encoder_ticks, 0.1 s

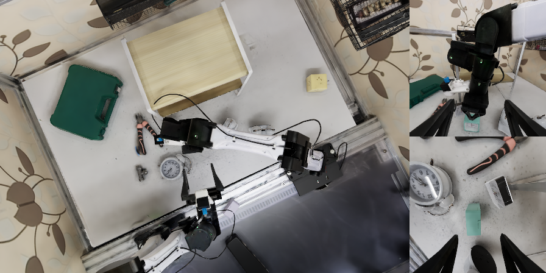R joints 53 123 111 -69 1 -17, 275 62 104, 10 13 -99, 94 -33 5, 64. L joints -94 69 15 72 -78 17, 161 77 239, 97 -24 5, -24 -97 2, 78. Camera 203 41 1104, 5 -3 -100, -43 -90 0
2650,3452,3315,1267,2056,1851,64,982,2832,2221,2862,1165,2246,78

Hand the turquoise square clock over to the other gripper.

2661,3504,3319,1249,2055,1851,63,960,2872,2213,2858,1153,2249,78
